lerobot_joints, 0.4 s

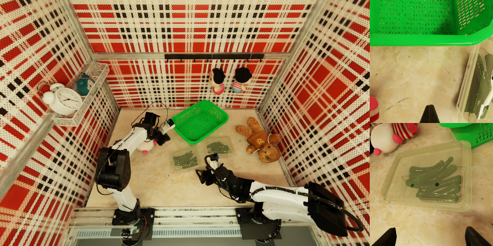R joints 60 65 21 11 15 36, 200 -44 100, 63 57 -53, 42 -82 -39, 72. L joints -11 100 73 -37 28 33, 386 150 120, 28 -55 -79, -80 -58 12, 0. Camera -118 59 880, 64 -1 -77, -1 -100 1
{"right_j1.pos": 59.9, "right_j2.pos": 64.9, "right_j3.pos": 20.6, "right_j4.pos": 11.2, "right_j5.pos": 14.7, "right_j6.pos": 36.3, "right_grip.pos": 76, "left_j1.pos": -11.5, "left_j2.pos": 100.4, "left_j3.pos": 73.4, "left_j4.pos": -37.2, "left_j5.pos": 28.2, "left_j6.pos": 33.4, "left_grip.pos": 0}

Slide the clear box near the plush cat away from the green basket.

{"right_j1.pos": 66.0, "right_j2.pos": 81.4, "right_j3.pos": 26.4, "right_j4.pos": 23.2, "right_j5.pos": 13.5, "right_j6.pos": 43.4, "right_grip.pos": 76, "left_j1.pos": -18.8, "left_j2.pos": 122.9, "left_j3.pos": 107.9, "left_j4.pos": -72.6, "left_j5.pos": 29.5, "left_j6.pos": 47.7, "left_grip.pos": 0}
